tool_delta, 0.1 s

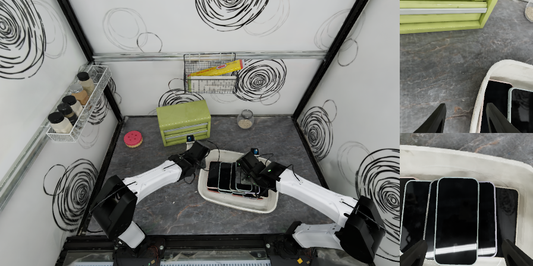R 222 763 386, 5 86 50, 99 1 -10, 93. L -16 756 467, 12 75 64, 98 -19 3, 47. Camera 887, 0 77 64, 100 0 0

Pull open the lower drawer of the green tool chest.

R499488498497497501501 L518493502496509480499
